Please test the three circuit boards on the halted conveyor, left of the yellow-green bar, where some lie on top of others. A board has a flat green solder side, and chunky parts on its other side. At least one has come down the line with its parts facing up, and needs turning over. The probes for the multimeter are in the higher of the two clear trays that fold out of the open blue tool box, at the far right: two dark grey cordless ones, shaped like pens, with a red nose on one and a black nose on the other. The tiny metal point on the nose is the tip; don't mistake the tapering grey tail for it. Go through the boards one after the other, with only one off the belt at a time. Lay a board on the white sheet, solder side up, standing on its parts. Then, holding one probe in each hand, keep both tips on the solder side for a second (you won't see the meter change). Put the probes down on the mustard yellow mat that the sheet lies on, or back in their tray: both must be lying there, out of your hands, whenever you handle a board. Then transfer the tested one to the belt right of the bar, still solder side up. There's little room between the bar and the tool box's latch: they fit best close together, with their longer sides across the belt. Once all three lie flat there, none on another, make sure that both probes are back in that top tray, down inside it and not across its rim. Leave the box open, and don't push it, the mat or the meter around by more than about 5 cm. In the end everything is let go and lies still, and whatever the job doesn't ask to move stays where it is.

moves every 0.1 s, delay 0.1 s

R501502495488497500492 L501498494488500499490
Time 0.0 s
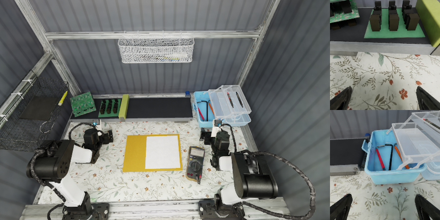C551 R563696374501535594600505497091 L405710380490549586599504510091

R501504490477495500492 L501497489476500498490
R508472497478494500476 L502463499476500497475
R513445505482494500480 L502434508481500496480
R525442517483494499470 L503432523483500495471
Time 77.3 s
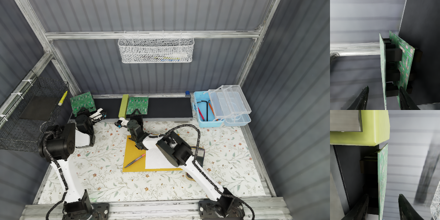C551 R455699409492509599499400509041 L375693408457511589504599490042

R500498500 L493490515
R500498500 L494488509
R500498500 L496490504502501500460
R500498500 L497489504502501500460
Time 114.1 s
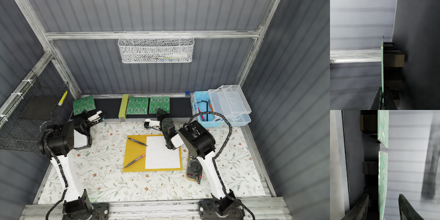C551 R490699409471510595499401510042 L372699410468510594504600491002

R516501466500502500500 L503487492491500498498
R518498454492501498500 L509463481492501498498
R510489453487498498500 L514441470495502499498
R512485457471498508500 L529439454502505500498
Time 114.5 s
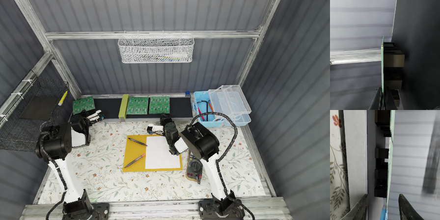C551 R495700399473515595497401515042 L373695408468518593506598483002

R519490459456498519500 L543440446509507501498
R528502460446500527500 L553460440509509501498
R535518458439500531500 L555475439507509501498
R537528458436500532500 L549479441508505501498
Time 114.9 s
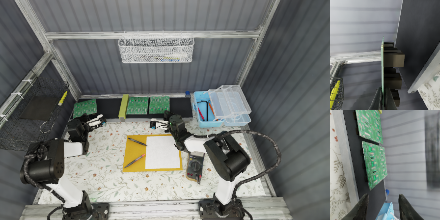C551 R502683390466533588517410540042 L387684390476520595504598481002

R532524457435499534500 L544478442508502501498
R529510460440500536500 L544476449510498500498
R527498462444500536500 L544477455512496499498
R525497466452500532500 L550483464512494496498
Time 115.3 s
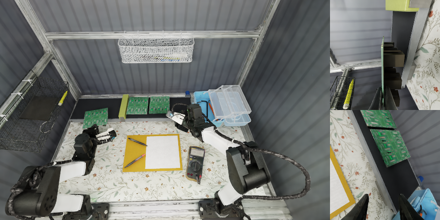C551 R517682384454559566545451575042 L407683372485519597501598481002

R522498471457499529500 L552488468511493494498
R519502481469500521500 L555490471510493493498
R518504493478500515500 L555492473510493491498
R508510494484499510500 L557499473507494492498
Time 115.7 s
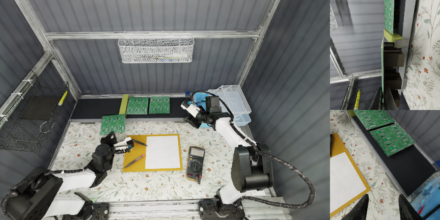C551 R529677382442563552557485581042 L432686361493518598497598482002

R500512493488498507500 L559500475506494491498
R494511490490497505500 L562497477506495491498
R493510491491497505500 L564500477504496491498
R493510492492497504500 L562505475502496493498
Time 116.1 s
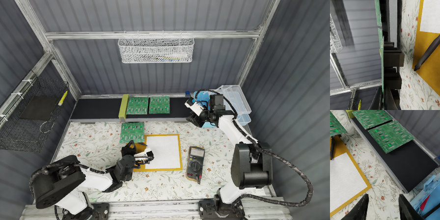C551 R532677383441563550559492580042 L458692352501519598494598481002

R494510492492497504500 L561510474500497495498
R495509494493497503500 L552510476500497496498
R497505496495498502500 L545509479500497496498
R498501498 L532505484501496495498
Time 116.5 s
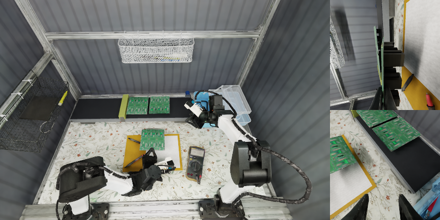C551 R530680381438565544557499582042 L484696343508521597496598479002

L525501487502496493498
L511504493503495493498
L501508498504494492498
L493512501504494494498
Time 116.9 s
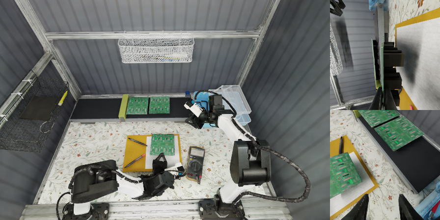C551 R530680380437565543557501582042 L495701338512523597498597477002

L492510502505494494498
L491505502505494494498
L490503502504494496498
L489502501503495499498
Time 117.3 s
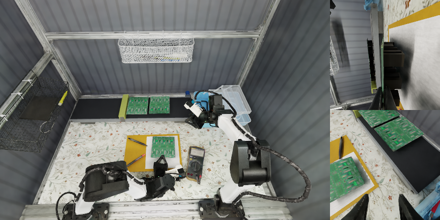C551 R530680381437565543557501582042 L495707338512522597500598478002

L489503500502496501498
L489503500502496502498
L489503500502496502498
L489503500502496502540
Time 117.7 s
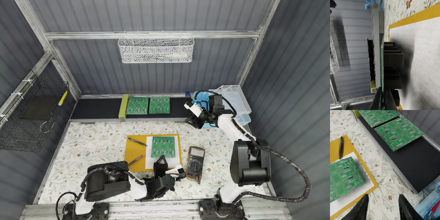C551 R530680381437565543557501582042 L495707338512521597501598479002

L489502500502496502540
L489501501502496502540
L489499501502496501525
L490499500502496501517
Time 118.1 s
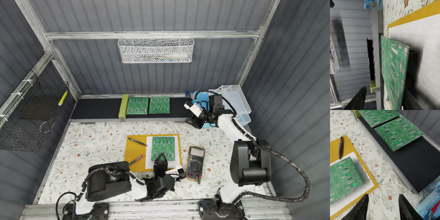C551 R530680381437565543557501582042 L495708338511521597500598479054

L493500500501498501506
L496500500
hold
hold
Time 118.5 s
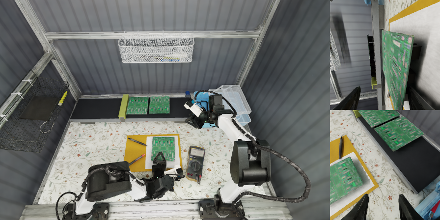C551 R530680381437565543557501582042 L493708338508519598500598481066

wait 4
R490504500501502498500 L488505482500498508500
R479509500501504496500 L475510464499495516500
R459515492499502494500 L476490454495498513500
R445521483497501494500 L481465455492501506500
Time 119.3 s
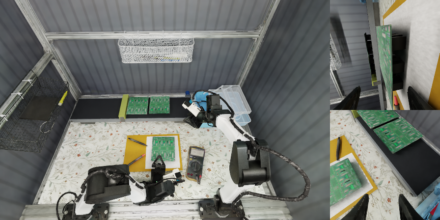C551 R526680381439565544557497582042 L490710332506521598492598479066

R438523478496500494500 L477467472475500485500
R437524478495501494500 L472482485459499468500
R438525478495501494500 L462504493447500461493
R439528479494501493500 L458518493441503461493
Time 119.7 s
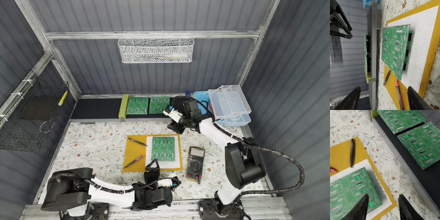C551 R503685373440570538550496587042 L485697324516539590512590458064

R437525481495500494500 L462519487440507461487
R434518484497500495500 L470513481440511460491
R434517492499500498500 L472501489449512458487
R436522496500500499500 L473491498457512457491
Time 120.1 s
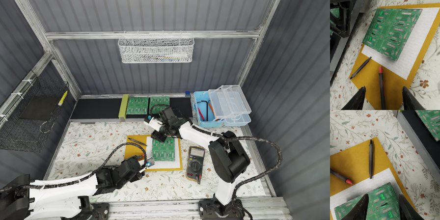C551 R480694365443577529543498590042 L467697328537568563546545424049

R449529505500501500500 L480503510472508466491
R460534511 L489516519484506475495
R472529513500503501500 L503528512492506486500
R478524512500503501500 L509529511498503493500
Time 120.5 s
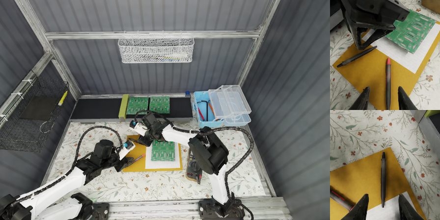C551 R463705364444578526540499591042 L454702337554570547561506421038

R485516507 L512516506503503495500
R489513504 L512504508505503494500
R493514502 L511504506504503495500
R494518502 L510508505503502495500
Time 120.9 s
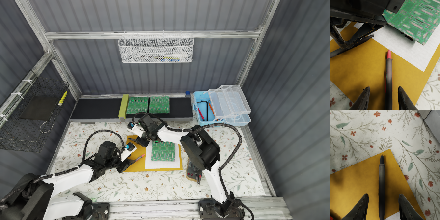C551 R459711367444578526541499591042 L454712338554571544561502421038

R496520500 L508511501501502496500
R498520498499501499500 L508509499500502497500
R500517495499500499500 L508505499500503497500
R501516493498499498500 L507504498499503498500
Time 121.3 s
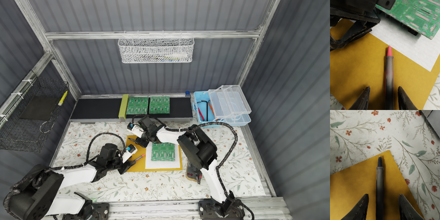C551 R458714368443578527542499591042 L454717338554572544561502421038

R501513493 L505502497499502498500
R501512493 L505500497499502498500
R501511493 L505498498499502498500
R501510493 L505498498500502498500
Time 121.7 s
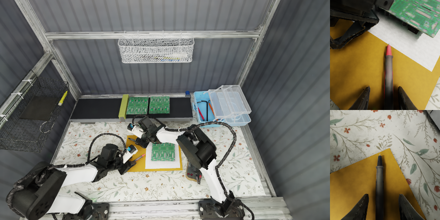C551 R458715368443578526542499591042 L454718337554572543561501421038

R501510493 L505498498500502498500
R501510493 L505498498500502498500
R501509494 L504498499499502498500
R502508495 L504498499
R502505497 L503499499
R501502499 L503499499
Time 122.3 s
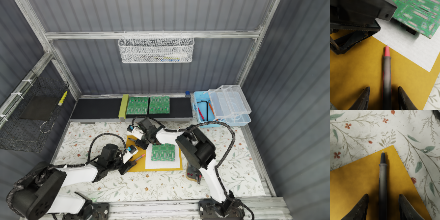C551 R458718366444579525541500591042 L455718337555572542560501420038

L502499500
hold
hold
hold
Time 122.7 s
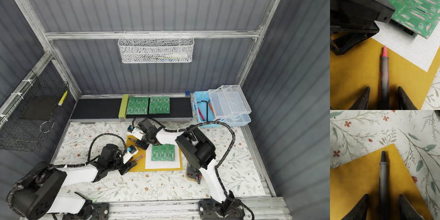C551 R458718366444579525541500591042 L455718336556572541559500419038

L500499502
L500499502
L500499502
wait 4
R500499500500500500460 L500500500500500500462
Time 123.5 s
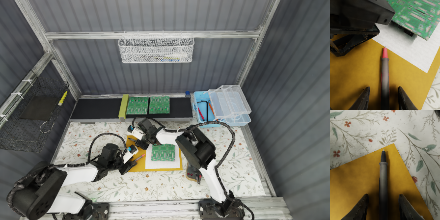C551 R458718366444579525541500591042 L456718337557571541559500419038

R500499500500500500460 L500500499500500500462
R500499500500500500480 L500500499500500500485
R500499501500500500489 L499500500500500500489
R500500501500500500489 L499500500500500500489
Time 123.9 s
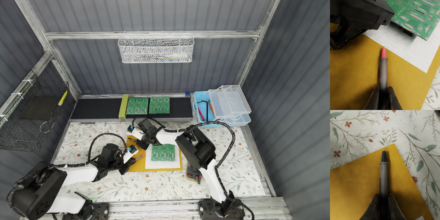C551 R458718366444579525541500591012 L456718337557571541559499419012

R500499501500500500489 L500500500500500500489
R504487496497500497490
R508475492494501494490
R510453490493502493490
R510432489493503493490
R529430481489508493490
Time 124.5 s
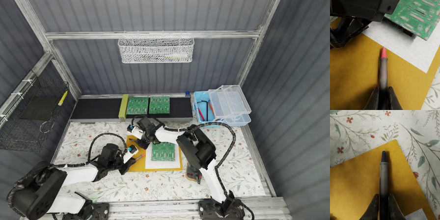C551 R460714364449584520541503591012 L456718337557571541559499419012

R548439472485512491490
R570464462480515488490 L490495487492499505490
R581485459476517486490 L481490473484498509490
R588498457473518484490 L483465476479492513490
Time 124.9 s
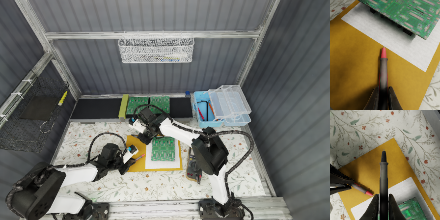C551 R470696358455588516549510587012 L455716336556573539559498419012

R587499455472518484490 L487448483476485517490
R581494455474517486490 L506453495469480522490
R578491455476517487490 L521468497462478526490
R569491460479515489490 L524492496460479526490
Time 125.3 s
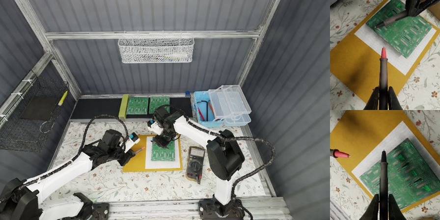C551 R495696349470595501566520572012 L461694338547582532566492425012

R562492464481513490490 L520503493461480526490
R549495473485511493490 L514504493471484520490
R539497479489509495490 L516499499479487514490
R523506488494505498490 L508513500489492508490
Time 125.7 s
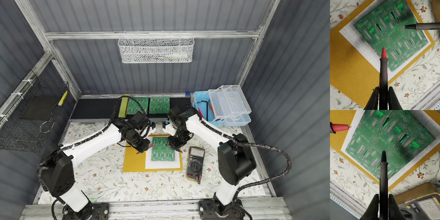C551 R512695343477597492577523559012 L475691343528596508578482440012

R511515494498503501490 L503526501496495504490
R505519494 L495531496498497503490
R504518495499501501490 L495531496498498503490
R504512495 L495525496498499503490
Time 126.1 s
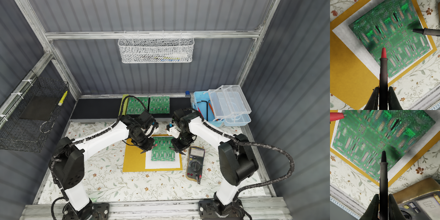C551 R515700342478597490579524556012 L478696344525597504581481444012

R504510495497501500490 L495521496498499503490
R506508492496500499490 L494517494498500504490
R508507490495500498490 L493515492497501504490
R508506489495500498490 L493513492497501504490
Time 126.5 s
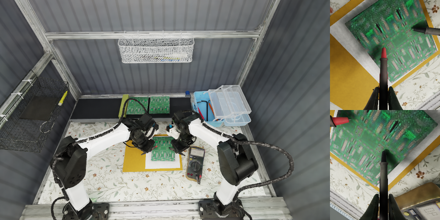C551 R515702342477597492579524557012 L478700344525597504581481445012

R508505490495500498490 L493512492497501504490
R508505490495500498490 L493512492497500504490
R508505490495500498490 L493511493497501504490
R508505490495500498490 L493511493497501504490
R508505490495500498490 L493511493497501504490
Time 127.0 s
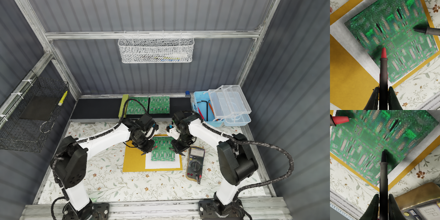C551 R515702342477597492579524556012 L478701344525597504581481445012

R507505491495500498490 L493509493497500504490
R507504491496500497490 L495506495498500503490
R506504492496500497490 L495505495499500503490
R506504492497500497490 L495505496499500503490
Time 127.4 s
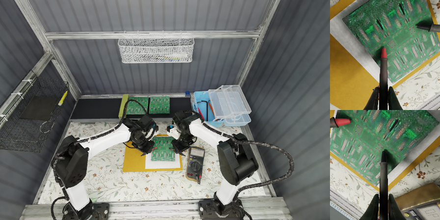C551 R515703342476597491579525556012 L477702343524597503581482445012

R506504492497500497490 L495505496499500503490
R506504492497500497490 L496504495
R505503492496500497490 L496504495
R505503492496500497490 L496504496
R505503492496500497490 L496504496
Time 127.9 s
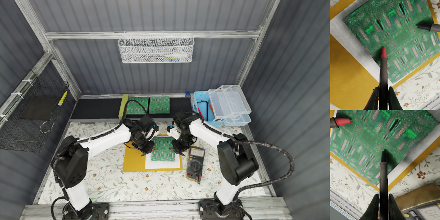C551 R515703342475596491579525556012 L477702343524597504581482444012

R505503492496500497490 L496504496
R505503492496500497490 L497504496
R505503492497500497490 L497504496
R505503492497500497490 L497503497
R505503493497500497490 L497503497
R505502493497500497490 L497503497
R505502493497500497490 L497503497
R505502493497500497490 L497503497
R505502494497500497490 L497503497
R505502494497500497490 L497503497
R505502494497500497490 L497503497
R505502494497500498490 L497503497
R505502494497500498490 L497503497
R505502494497500498490 L497503497
R504502494497500498490 L497503497
R504502494497500498490 L498503497
R504502494497500498490 L497503497
R504502494497500498490 L497503497
R504502494497500498490 L497503497
R504502494497500498490 L497503497
R504502494497500498490 L497503497
R504502494497500498490 L497503497
R504502494497500498490 L497502498
R504502494497500498490 L497502498
R507484488494500496490 L493486492496500503490
R510466482492500495490 L489469487493500505490
R506457491496500497490 L493459492496500503490
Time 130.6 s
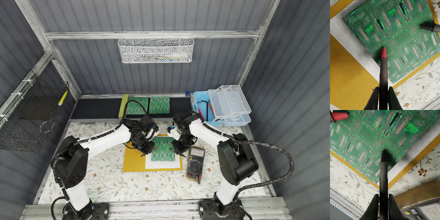C551 R517702338479597485580525555012 L476702342522598502581483445012

R491451516508500505490 L503452504502500498490
R479460533516501511490 L510460512506500494490
R475470537519501514490 L510469512506500494490
R475477535518501514490 L508476511506500494490
